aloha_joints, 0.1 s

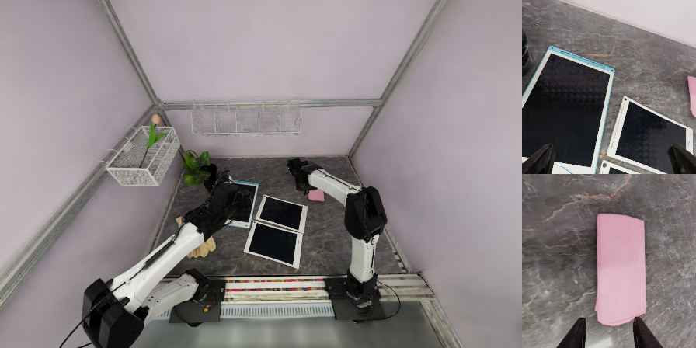R joints 25 118 94 -52 34 26, 443 -201 94, 41 -42 -81, -18 -91 38, 40. L joints -33 64 50 -24 -14 -35, 312 151 203, 75 -22 -62, 2 -94 34, 90. Camera -46 59 793, 63 0 -77, -1 -100 0
[-0.573, 1.125, 0.875, -0.424, -0.247, -0.612, 1.00, 0.436, 2.066, 1.644, -0.913, 0.596, 0.453, 0.44]

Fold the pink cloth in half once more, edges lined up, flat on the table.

[-0.573, 1.125, 0.875, -0.424, -0.247, -0.612, 1.00, 0.438, 2.059, 1.635, -0.906, 0.585, 0.452, 0.45]
